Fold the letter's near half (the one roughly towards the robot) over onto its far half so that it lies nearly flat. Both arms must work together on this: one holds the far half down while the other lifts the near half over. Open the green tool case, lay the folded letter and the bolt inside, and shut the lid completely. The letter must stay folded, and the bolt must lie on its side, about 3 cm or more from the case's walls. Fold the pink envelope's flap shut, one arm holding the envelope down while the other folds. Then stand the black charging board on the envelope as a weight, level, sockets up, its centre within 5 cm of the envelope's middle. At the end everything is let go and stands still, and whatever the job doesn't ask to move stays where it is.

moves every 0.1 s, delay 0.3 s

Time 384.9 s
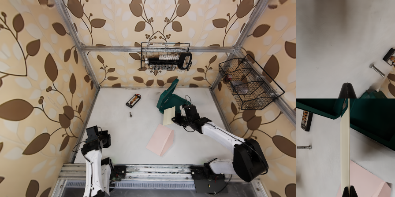C551 R542691366449572548577563488002 L432699338511580559485443581000

R518500544500520500498 L502499498
R516499548501520500498
R513501548500519499498
R512502551500519499498
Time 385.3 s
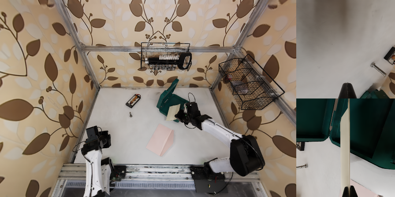C551 R548692375459573555574561473002 L432699337512580558486443581000

R509507551500519500498
R506513548500518500498
R501523538499514500498
R496529528499510500498
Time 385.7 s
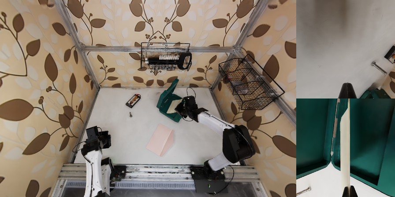C551 R551691389469573561570561463002 L433699337512580558487443581000

R494531519500507501498
R494530515501505501498
R494520512502504501498
R497520508502503500498
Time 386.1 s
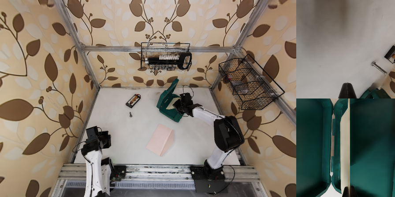C551 R551697400477574563566559454002 L433699337512580558487443581000

R500522504501503500498
R502525501499503499498
R503530498497503498526
R504528497497503497526
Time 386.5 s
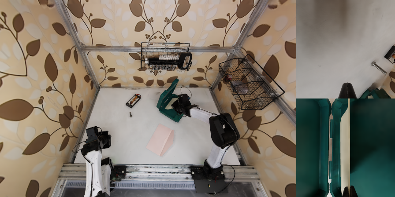C551 R549701403477573565565561455002 L433699337512580558487443581000

R504527497497503497518
R504526496496502497500
R504524496496502497500
R504525495496502497500
